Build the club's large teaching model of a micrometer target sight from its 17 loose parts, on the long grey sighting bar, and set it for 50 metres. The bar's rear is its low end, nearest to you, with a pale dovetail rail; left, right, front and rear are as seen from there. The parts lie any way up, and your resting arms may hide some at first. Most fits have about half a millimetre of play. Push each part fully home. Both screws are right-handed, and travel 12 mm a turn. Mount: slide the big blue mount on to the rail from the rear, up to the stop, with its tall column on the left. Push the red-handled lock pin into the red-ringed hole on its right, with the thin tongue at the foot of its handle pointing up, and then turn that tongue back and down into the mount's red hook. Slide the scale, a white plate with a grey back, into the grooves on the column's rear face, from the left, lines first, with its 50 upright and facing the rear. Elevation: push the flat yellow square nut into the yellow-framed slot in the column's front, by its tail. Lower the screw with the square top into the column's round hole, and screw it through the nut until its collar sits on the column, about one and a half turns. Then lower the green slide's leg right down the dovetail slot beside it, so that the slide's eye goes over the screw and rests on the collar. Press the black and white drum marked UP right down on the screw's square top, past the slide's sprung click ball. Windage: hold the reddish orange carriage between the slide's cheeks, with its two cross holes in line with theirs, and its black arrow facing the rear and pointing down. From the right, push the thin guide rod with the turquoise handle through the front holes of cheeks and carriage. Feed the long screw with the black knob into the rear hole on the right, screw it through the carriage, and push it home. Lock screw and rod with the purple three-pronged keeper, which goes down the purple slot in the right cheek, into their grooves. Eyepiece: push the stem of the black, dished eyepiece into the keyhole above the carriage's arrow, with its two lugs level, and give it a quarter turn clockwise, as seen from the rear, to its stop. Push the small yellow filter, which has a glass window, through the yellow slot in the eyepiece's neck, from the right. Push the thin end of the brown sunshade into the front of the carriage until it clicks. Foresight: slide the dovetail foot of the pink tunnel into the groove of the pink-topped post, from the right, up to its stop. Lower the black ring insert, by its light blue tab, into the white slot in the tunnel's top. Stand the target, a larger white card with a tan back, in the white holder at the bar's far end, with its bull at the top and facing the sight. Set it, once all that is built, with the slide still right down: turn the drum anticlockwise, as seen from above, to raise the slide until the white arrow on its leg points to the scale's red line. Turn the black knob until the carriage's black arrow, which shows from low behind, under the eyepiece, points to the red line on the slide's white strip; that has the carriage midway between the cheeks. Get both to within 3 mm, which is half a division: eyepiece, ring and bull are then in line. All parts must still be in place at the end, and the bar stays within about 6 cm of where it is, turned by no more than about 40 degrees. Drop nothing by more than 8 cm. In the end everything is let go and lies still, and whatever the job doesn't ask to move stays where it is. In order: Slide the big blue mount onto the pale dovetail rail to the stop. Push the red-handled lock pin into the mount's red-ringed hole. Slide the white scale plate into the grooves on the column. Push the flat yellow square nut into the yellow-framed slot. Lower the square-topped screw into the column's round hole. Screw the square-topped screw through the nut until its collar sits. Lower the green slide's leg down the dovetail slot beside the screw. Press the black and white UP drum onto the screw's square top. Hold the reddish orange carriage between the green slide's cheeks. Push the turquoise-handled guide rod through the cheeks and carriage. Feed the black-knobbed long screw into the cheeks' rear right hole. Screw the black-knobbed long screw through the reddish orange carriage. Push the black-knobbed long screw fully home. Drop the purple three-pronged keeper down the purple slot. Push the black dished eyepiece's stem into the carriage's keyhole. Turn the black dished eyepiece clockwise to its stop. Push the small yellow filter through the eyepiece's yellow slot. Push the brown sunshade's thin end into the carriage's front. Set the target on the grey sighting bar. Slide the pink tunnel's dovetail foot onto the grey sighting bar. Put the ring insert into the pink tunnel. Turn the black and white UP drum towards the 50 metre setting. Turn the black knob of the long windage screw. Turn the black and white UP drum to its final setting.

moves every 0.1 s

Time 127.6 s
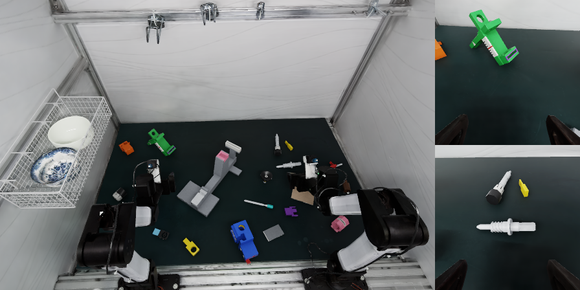C551 R584709381481550584598508518090 L440704375502542591600494500090

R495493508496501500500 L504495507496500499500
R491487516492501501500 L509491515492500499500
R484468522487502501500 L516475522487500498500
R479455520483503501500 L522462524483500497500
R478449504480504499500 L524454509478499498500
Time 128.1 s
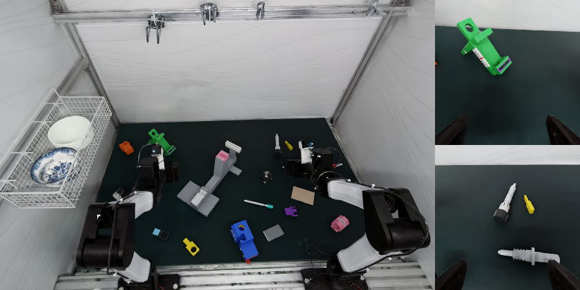C551 R578696391480556580598510517090 L445695385505551586600493499090

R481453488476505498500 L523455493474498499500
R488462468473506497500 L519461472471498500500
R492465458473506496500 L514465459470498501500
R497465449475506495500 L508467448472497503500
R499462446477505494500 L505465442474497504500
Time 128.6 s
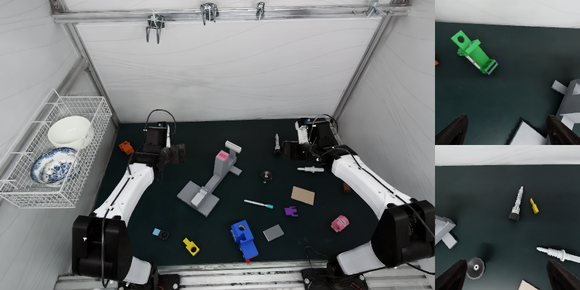C551 R571674385485572567599510512090 L454673381505571571600492501090

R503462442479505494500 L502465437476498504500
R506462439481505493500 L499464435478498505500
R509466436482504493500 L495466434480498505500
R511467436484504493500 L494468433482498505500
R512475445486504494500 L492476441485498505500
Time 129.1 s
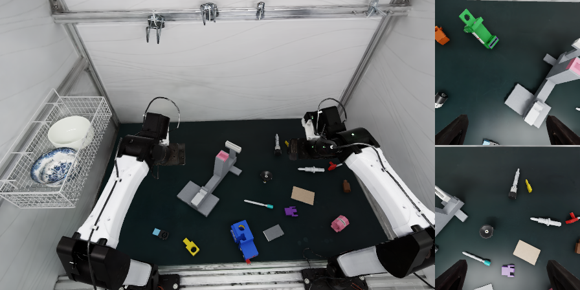C551 R572657368491583555600505508090 L456657363502584555600496502090

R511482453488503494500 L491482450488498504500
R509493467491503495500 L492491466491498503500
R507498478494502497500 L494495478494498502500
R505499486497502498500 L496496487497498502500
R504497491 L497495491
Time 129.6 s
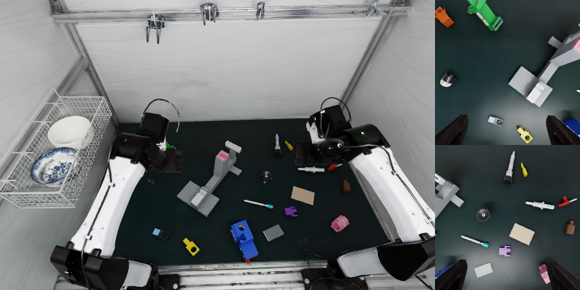C551 R574655360495588547600502505090 L455655353500589546600499503090

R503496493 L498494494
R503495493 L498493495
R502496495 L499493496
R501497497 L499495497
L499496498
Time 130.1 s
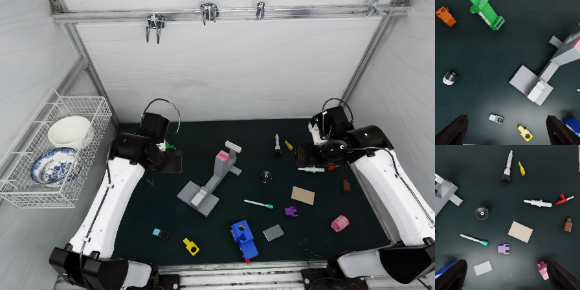C551 R574654358497588548600502504090 L454654352498589546600499504090

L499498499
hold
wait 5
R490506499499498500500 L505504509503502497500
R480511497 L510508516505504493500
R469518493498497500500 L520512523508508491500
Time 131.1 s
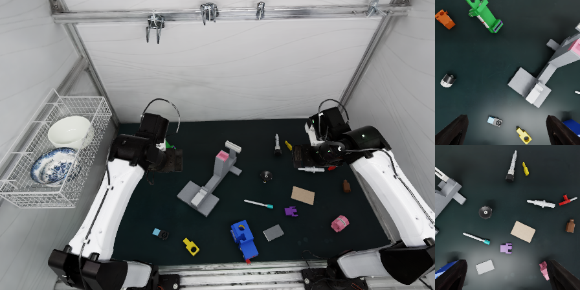C551 R572653357496588548600501507090 L455654353500587549600498504090

R466524490498498500500 L527515527510511490500
R469525491498499500500 L529512529511512490500
R471523490499500500500 L531509530513513490500
R471522489500500500500 L532506531515514489500
R471522487 L532506529515514490500
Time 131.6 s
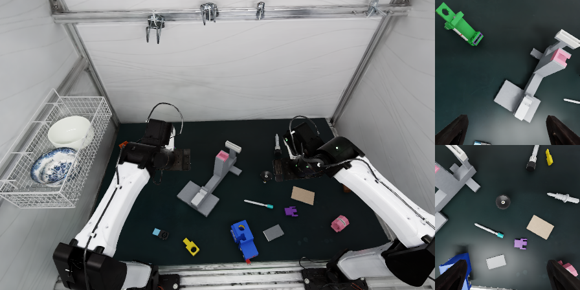C551 R557661351493589544599501514090 L462661361513582556599488494090

R472523484501500500500 L532506528516514490500
R472522483502500501500 L532504528518514490500
R475521483502500501500 L530504527518514491500
R476519480502500501500 L527502526519514491500
R477519479503501501500 L525500526520513491500
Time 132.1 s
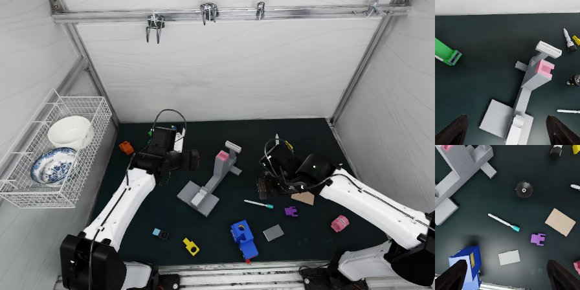C551 R544670341491590543598500520090 L470667370528571564596481479090

R478519478503500501500 L522500525519513491500
R480520476503500501495 L517499523520512491500
R482520475504500501495 L514499522521512491500
R483520475504500501500 L509502520520511492500
R485520474504500502500 L503500517521510492500
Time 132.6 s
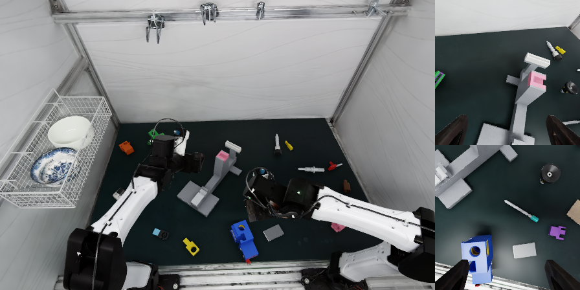C551 R534678327487589544596500528085 L475672376542554572591478464090

R486520473504500502500 L499498515522510492500
R488520473504500502500 L496499513522510493500
R489521473505500502500 L489496507523510494500
R491523473505500503500 L484494502524511495500
R493523475505500502500 L483494498523510496500
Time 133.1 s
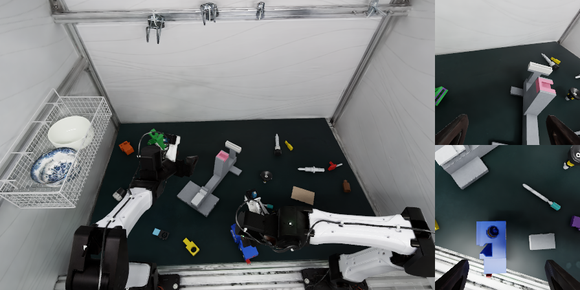C551 R528685314483588545594501533085 L469675379549538579587479456090

R495524477505500503500 L480491490524510497500
R495526478506500503500 L477488483526511498500
R497525482505501502500 L479488482523510499500
R497523491504502502500 L481484475524511501500
R498522501504503501500 L484482470525512503500
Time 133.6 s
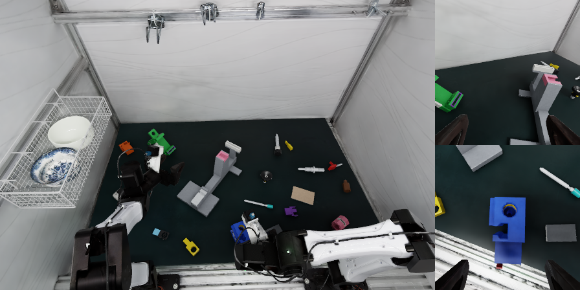C551 R525693303478585547592503538085 L457677374553520582585484449090

R500522505504503499500 L485485469522511504500
R502517504503502498500 L490488469520510505500
R502511504503501498500 L496490470517511506500
R504508504503501498500 L498493470515510506500
R506508504503501497500 L499495474513509506500
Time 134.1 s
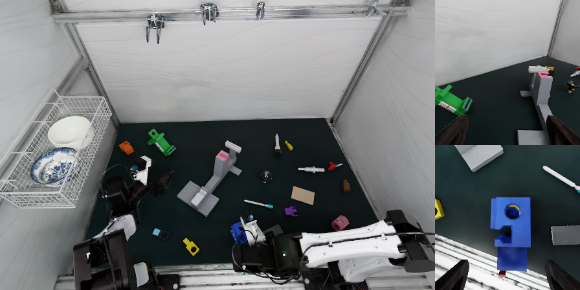C551 R523697304476584548593505536085 L449673364557506582582498443090

R507509503502501497500 L501497477511508505500
R507509503502501496500 L503498482509507504500
R506507502502501497500 L503499484508506504500
R503504502 L504500484507505504500
R503502501 L503502484506505504500
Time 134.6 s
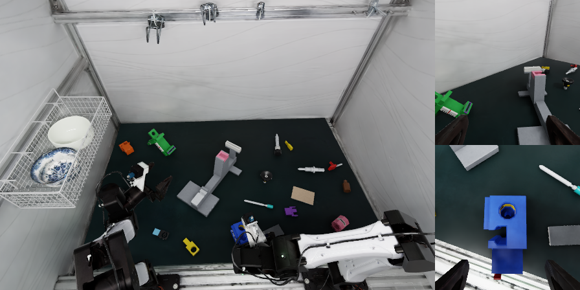C551 R525699304479584550593502536085 L448673360561502580579504439090

L503502484506504504500
L502502485506504504500
L503503487505504504500
L503502490504504503500
L503502492503503503500
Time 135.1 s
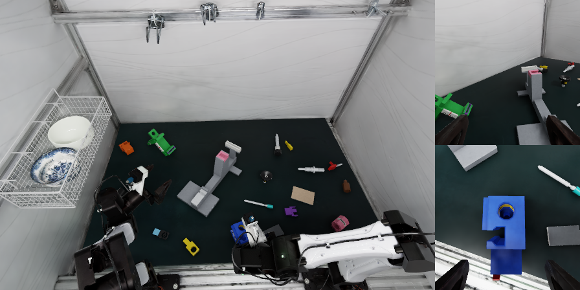C551 R525699304479584551594502535085 L448672356562500578578509438090

L503503493503503502500
L503504493502502502500
L503505494
L502504496
L501501498
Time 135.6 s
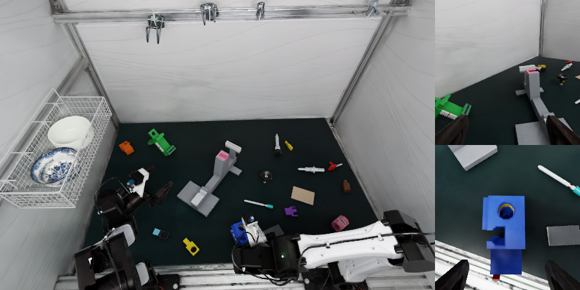C551 R525699304479584551594502535085 L449673355564499577577511437090

L500501499
hold
hold
hold
hold
R499503503
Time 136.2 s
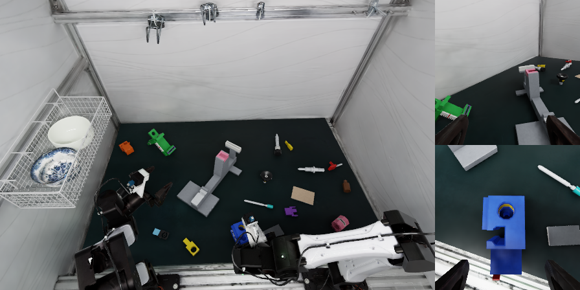C551 R525699304479584551594502535085 L449673355564499577576513437090

R498505505
R497508507
R496509508
R496510509
R496510509
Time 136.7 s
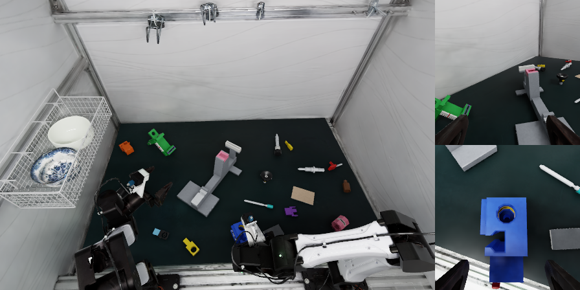C551 R524701306479583551594502535085 L449673355564499577576512436090

R495510508
R495510508
R496508506
R497507505
R497508505
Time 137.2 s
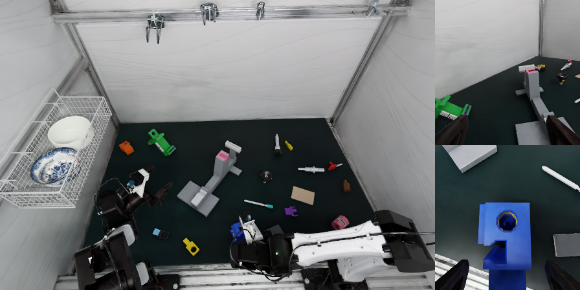C551 R523704308479583552594502535085 L449673355564499577576512436090

R498508505
R498509506
R497509505
R497508504
R498506502
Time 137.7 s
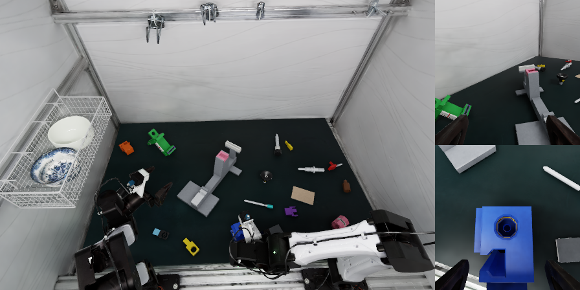C551 R523706309479583552594502535085 L449673355564499577576512436090

R498504502
R499503501
R499503501
R500503501
R500503501
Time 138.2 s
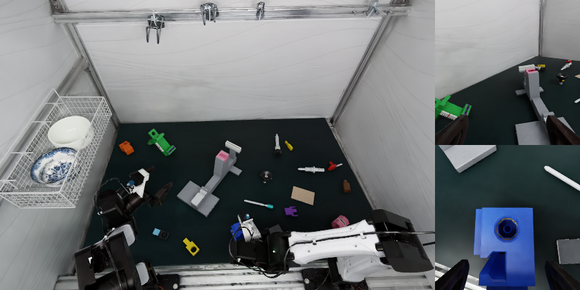C551 R523706310479583551594502535085 L449673355564499577576512436090

R499502500
hold
hold
hold
hold
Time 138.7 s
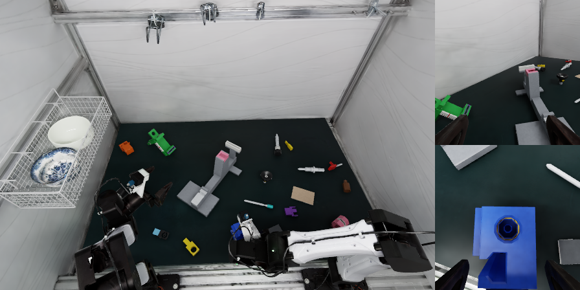C551 R522707310479584550593502536085 L449673355564499577576512436090

R500499501500501500460
R500499501500501500460
R500499500500501500469
R500499500500501500487
R500499500500500500487
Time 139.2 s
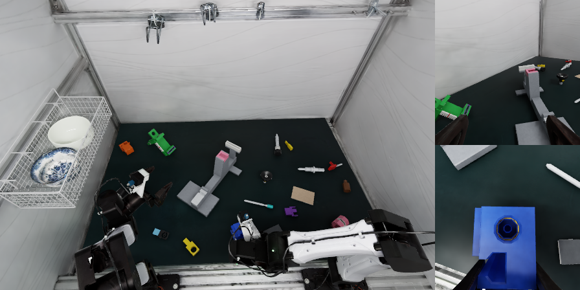C551 R522707310479584550593502536048 L449673355564499577576512436090

R500499500500500500487
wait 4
R500489499 L506498510498499498500
R501479497 L511496520495497497500
R500467496499498499490 L520494529493496496500
R497457496499497500490 L524491535493494496500
R497456497499496501490 L520493534493493497500
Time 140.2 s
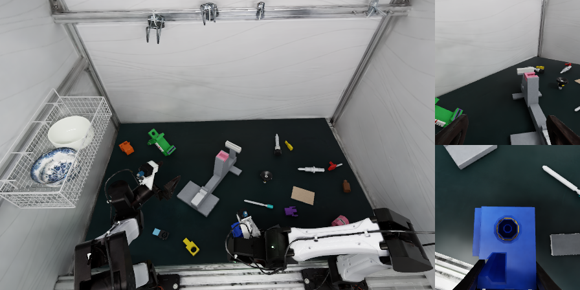C551 R522701308482586547593499537048 L457673362564503577576506436090

R495463498497493499490 L520492532491490497500
R495472499494490496490 L522488532491488498500
R493478499493489495490 L525484530491488499500
R486483501492486495490 L520473523490486500500
R480487500491483495490 L513464517489483500500
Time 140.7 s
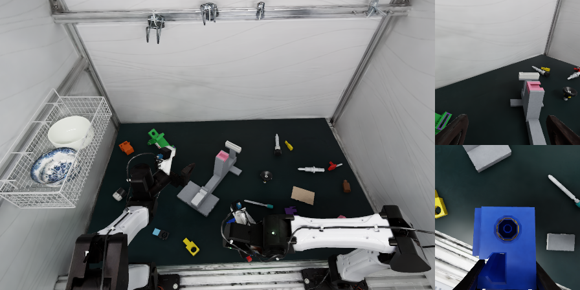C551 R519692308482591537589499546048 L468669372557513581582497443090

R480490500492484496490 L507463511491483500500
R473490503493482499490 L498462500490482501500
R468490505494481501490 L489468492488482501500
R465490507495482503490 L486470487488483501500
R460492510497482505490 L483469480489484501500
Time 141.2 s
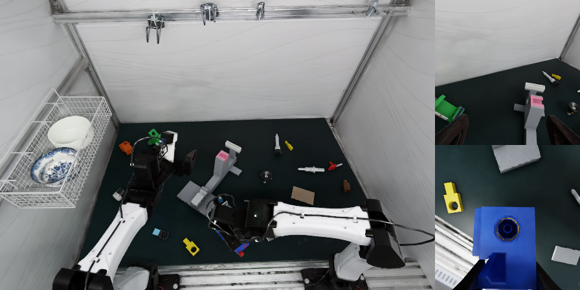C551 R510690310482595525580500559048 L469655371542521588591494458090

R456493512498482507490 L482473475489484501500
R453494515499482508490 L480476471489485501500
R449495518501484511490 L479477467489485502500
R448496520503485512490 L476479464489485502500
R448495520504486513490 L477483463490485502500
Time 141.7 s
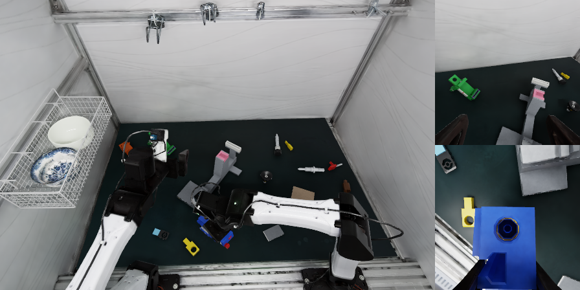C551 R495694317476595518568504573048 L462644360524534591597492477090

R447496522505487513490 L476487462490485503500
R446496524507488514490 L476489461490486505500
R449495524507489514490 L476490464491486505500
R449496525508490514490 L477490468494488505500
R449496527509491514490 L479491472495489505500
